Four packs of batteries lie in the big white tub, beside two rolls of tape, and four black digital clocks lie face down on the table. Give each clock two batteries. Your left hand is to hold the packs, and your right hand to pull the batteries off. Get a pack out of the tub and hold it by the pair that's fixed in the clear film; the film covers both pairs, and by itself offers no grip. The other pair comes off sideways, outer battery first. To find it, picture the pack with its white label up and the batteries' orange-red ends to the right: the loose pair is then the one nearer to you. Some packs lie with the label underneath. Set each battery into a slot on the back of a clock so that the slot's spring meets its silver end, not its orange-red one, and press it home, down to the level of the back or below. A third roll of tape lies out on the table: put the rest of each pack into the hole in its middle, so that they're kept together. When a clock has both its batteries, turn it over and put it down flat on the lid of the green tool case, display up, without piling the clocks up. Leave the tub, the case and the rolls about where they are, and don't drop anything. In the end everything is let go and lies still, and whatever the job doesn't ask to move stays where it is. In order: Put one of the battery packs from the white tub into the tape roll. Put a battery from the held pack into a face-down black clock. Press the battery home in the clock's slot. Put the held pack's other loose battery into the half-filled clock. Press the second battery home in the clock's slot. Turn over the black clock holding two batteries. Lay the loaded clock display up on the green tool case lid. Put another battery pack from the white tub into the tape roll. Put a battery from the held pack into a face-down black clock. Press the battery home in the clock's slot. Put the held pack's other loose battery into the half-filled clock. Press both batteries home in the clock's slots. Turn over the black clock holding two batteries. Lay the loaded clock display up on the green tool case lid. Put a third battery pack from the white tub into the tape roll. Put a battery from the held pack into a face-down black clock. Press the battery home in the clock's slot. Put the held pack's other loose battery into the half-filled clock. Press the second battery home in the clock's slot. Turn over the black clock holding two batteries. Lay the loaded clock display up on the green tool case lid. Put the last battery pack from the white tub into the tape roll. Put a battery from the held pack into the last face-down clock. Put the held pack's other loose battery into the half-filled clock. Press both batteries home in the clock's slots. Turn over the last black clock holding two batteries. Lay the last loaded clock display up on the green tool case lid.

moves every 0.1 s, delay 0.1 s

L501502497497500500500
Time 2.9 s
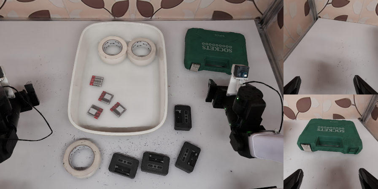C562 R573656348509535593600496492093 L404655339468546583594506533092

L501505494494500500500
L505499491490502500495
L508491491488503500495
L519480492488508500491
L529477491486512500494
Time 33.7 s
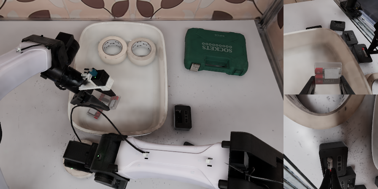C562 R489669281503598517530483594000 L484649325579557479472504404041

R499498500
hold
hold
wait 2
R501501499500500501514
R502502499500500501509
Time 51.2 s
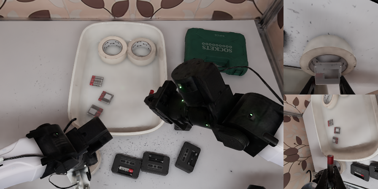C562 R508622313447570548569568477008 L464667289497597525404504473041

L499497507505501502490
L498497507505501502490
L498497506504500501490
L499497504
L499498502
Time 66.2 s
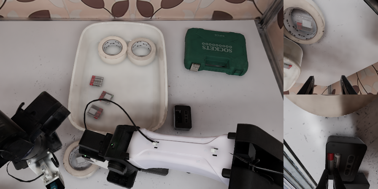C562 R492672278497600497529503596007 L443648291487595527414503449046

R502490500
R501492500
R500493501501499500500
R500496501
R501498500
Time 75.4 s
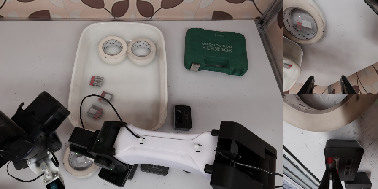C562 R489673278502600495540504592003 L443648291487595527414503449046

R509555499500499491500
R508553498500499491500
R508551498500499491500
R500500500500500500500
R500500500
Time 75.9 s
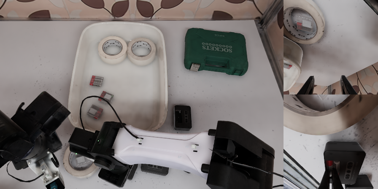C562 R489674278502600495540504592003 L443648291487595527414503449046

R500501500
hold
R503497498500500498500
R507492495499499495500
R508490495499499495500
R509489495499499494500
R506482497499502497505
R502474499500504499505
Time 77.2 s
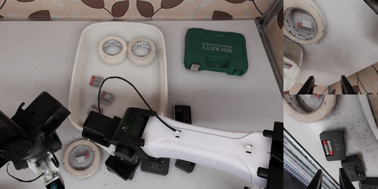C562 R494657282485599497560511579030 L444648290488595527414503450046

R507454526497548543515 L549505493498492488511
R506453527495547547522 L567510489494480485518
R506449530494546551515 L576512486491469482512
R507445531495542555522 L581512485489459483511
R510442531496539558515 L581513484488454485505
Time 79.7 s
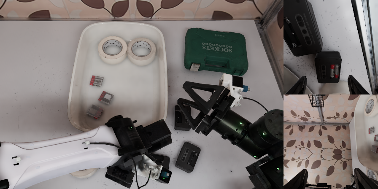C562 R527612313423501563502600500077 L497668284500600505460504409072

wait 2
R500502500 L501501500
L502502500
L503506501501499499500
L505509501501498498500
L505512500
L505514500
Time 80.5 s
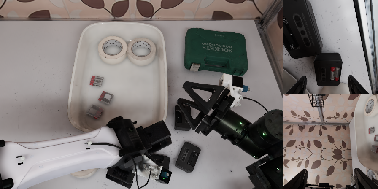C562 R527612313423501563502600500077 L497670284500600505461504408072

L504514501
L504512501
L504509501
L503508501
L502508501
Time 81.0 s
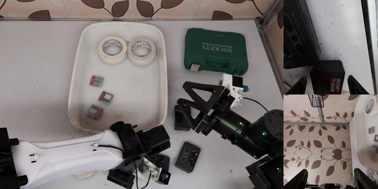C562 R527612313423501563502600500077 L497675283500600505461504408072

L502507501500500500500
L501506500
L501504500
hold
hold
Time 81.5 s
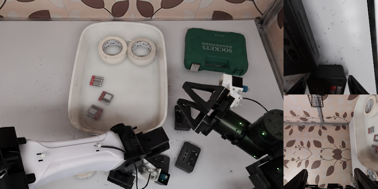C562 R527613313423502563502600500077 L497678283499600505461504408072

hold
hold
hold
hold
L500499500500500500460
L500499500500500500460
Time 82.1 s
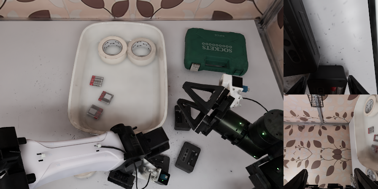C562 R527613313423502563502600500077 L497678283500600505461504408063

L500499500500500501476
L500499500500500501476
L500499500500500500476
L498497500500500501490
L496495499499500502490
L495486498499499503490
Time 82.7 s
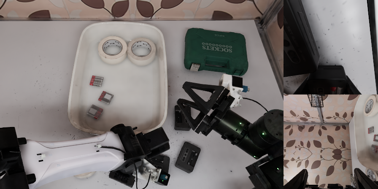C562 R527613313423502563502600500077 L497678283499600505461504408054

L495477498499498503490
L506463503500483491490
L515452507501468480490
L516443510499452468490
L513442512496442461490
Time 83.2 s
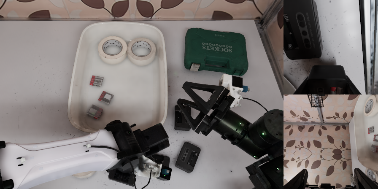C562 R527613313423502563502600500077 L498669283506600505477506403054

L508448512489439458490
L510451512485439456490
L513451514481442452490
L514449516479444449490
L513445518475449446490
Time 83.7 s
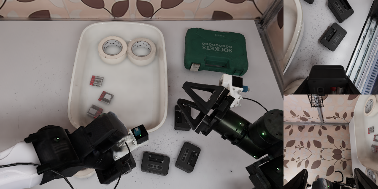C562 R527613313423502563502600500077 L494654285541590512544492410054

L513440519473453443490
R496501496500498500500 L510437520472459441490
R491502492501497500500 L508434519472464440490
R482505483501494501500 L505432520474472441490
R474508475502491502500 L503429519476478442490
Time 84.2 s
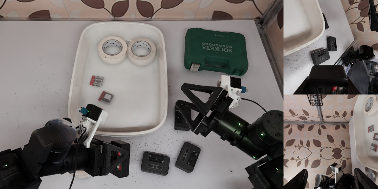C562 R526613312422502562502600499077 L490644289576560526564435460054

R467507469504489503500 L501429519480485446490
R463503467505487504500 L500429517484489449490
R462499470505487504500 L503436517490494458490
R463498476504488504500 L505443515495497466490
R470498484502491503500 L507457511500499477490
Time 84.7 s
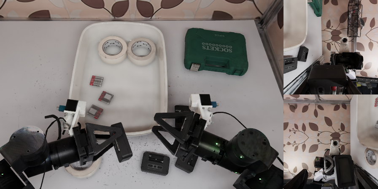C562 R510620296409503542503600499077 L490631295592520535521402501054

R476496490502493503500 L507471507502500485490
R486492495502497503500 L503475503505500489490
R491488498503498504500 L501474502507500490490
R495485499503500504500 L499475502508500491490
R496486501503500504500 L499477502508500493490
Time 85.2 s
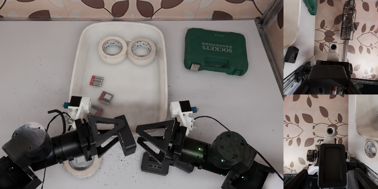C562 R502625292406506534506600497077 L493629297593513534511401508054

R497486501503500503500 L499479501508499493490
R497486501503500503500 L499479502508499494490
R498486501503500503500 L498480502507499494490
R498486501503500503500 L498484502506499495490
R498487501503500503500 L498488501505499496490
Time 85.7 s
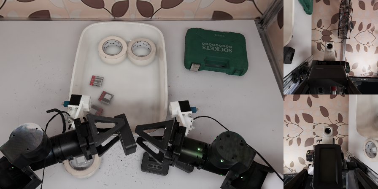C562 R502624292406506534505600498077 L493626297594509534508400504054

R498489501502500503500 L499493501503499498490
R499493501 L499498501
R499498500
L500502501
L500502501
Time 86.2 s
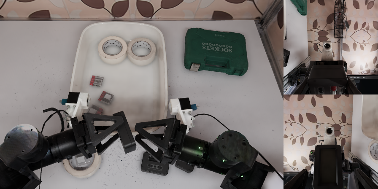C562 R501621292406502534502600500077 L493622297594504535504400501054

L500502500
L500502500
L500502500
L500503500
L500503500
L500502500
L500502500
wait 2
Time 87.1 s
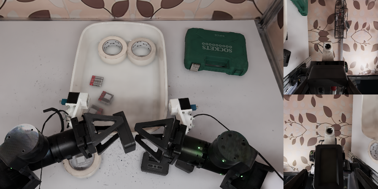C562 R501621292406502534502600500077 L493623297594505535505400501054

hold
hold
R499499500501501500500
R497498500
R491496497
R486494495502502501500
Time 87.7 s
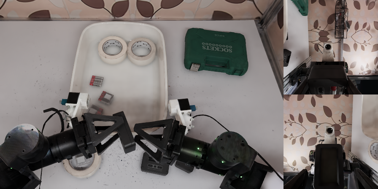C562 R500622292406503534503600499077 L493623297594505535505400501054

R486494494502501501500
R489495496501500501500
R495495501501501500460
R497494502501501501460
R499496501501501500472
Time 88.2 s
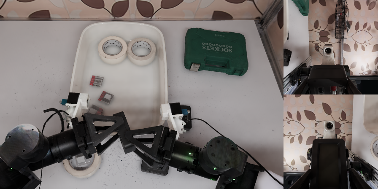C562 R496622289405503532503600499059 L493623297594506535506400501054

R499498501501501500477 L501498500
R499498501501501500477 L501498500
R500498501501500500477 L501498500
R500498501 L501498500500500499517
R499498501 L500498500500500499517
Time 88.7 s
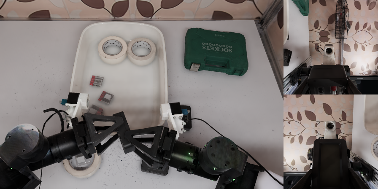C562 R496621289406503533503600500054 L493624297594506535506400501054

R500498501 L500498500500500499515
R500498501
R500498500 L500503500
R500498500 L500503500
R500498500 L496507500498499502500
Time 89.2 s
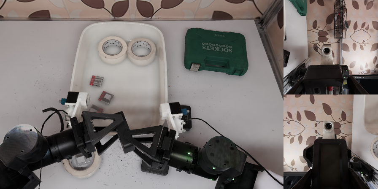C562 R495621289406503533503600500054 L493622297594504535504400500070

L492510500496498504500
R507502500500501499490 L481517496495496506500
R513507500499503497490 L472524493493494508500
R525512514503509494490 L465532502498488516500
R534519527506515491490 L462538514503484523500
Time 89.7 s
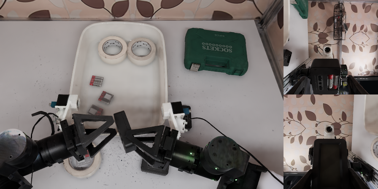C562 R497620289406502534503600501054 L487622296592505540505400500070

R542535546507522484490 L467552532504484539500
R545545556507526478490 L472562542503486552500
R545549562507527471490 L480558544501495560494
R545550563507526467490 L482552540500503563494
R544549563505523463490 L482545534499511562494
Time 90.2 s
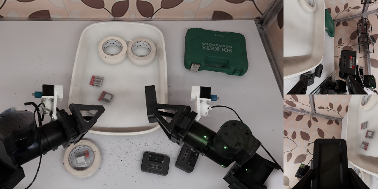C562 R513628310423513562524597509054 L476635310572543555550414502067

R544541564505520462490 L482543529496517560500
R544535564504516460490 L481540524494522557500
R544536562501513458490 L480540522491526555500
R545538560497509457490 L479542519488529551495
R546540557493507456490 L479542517486531548495
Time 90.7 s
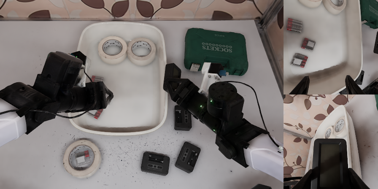C562 R528642338454540580567574501054 L474646328537584540593464491062

R547539556489504457490 L482544515485529541500
R548539554486501458490 L485544515485527536500
R548535553484499461490 L489542511488519525500
R548533550482498464490 L494538509491513516500
R545529546481498469490 L493530500493507510500
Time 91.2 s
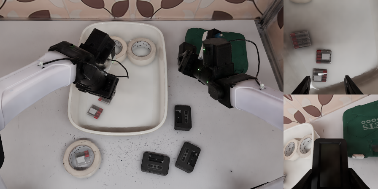C562 R543651367484561578594534492054 L474662341508597521594500465059

R543527544481498473490 L493524497495504507500
R540524540482499478490 L492517494496502505500
R538524537482499481490 L492513493496502504500
R534522532485501486490 L492513491495501504500
R530520529488502490490 L491513489494501505500
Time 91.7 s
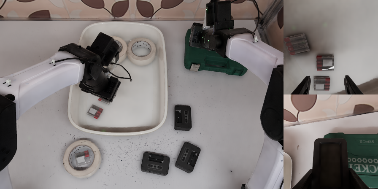C562 R557653394502571570599506491054 L474667343505598520592503461059

R522521519491502494490 L491513489494501505500
R515521512494503497490 L491512489494501505500
R509524500494502498490 L491512489494501504500
R505524494494502499490 L491511489494501504500
R504520493494502499490 L491511489494500504500
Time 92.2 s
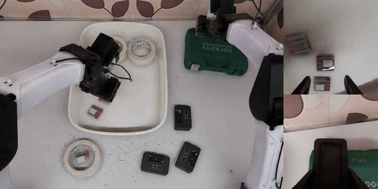C562 R563655404507573568599500490054 L474668342505598519592503461059

R503518493495502499490 L493507492495500503500
R504518493495502499490 L495504495497500502500
R504518493495502499490 L497501498
R504518493495502499490
R503518493495502499490
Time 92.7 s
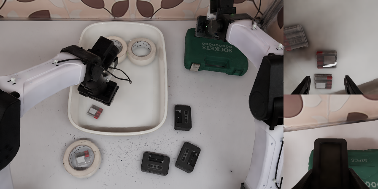C562 R563655404507573568599500490054 L472670340502599514592504460059

R503518493495502499490
R503515493495502500490
R502511494496501500490
R501506496
R500502498
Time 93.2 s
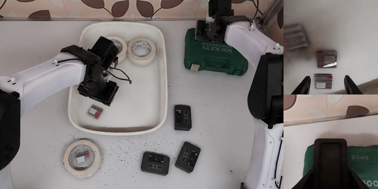C562 R564660402509576565599498489054 L472671340501599514592504460059

hold
hold
hold
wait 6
R499500502502499500490
R499501503
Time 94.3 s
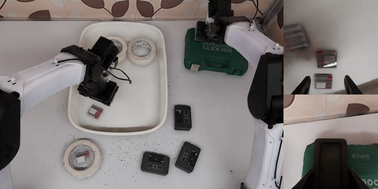C562 R564660402509576564599498489054 L472671340501599514592504460059

R499503503
R499502504503499500490
R499503503503499500490
R499505502
R499504503503499500490
